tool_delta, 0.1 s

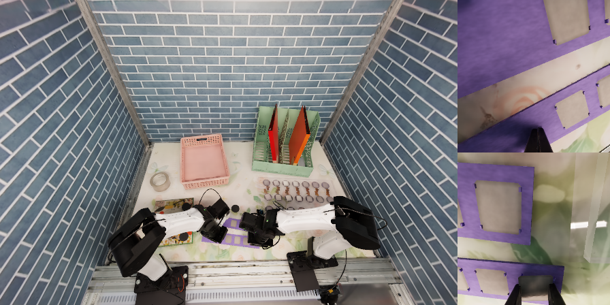R 127 875 249, -12 99 2, 99 12 -11, 23. L -32 876 266, 27 96 -5, 85 -26 -46, 0. Camera 891, 1 75 66, 100 -1 0

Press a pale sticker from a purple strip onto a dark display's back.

R499501487496499499495 L493494506502499500500
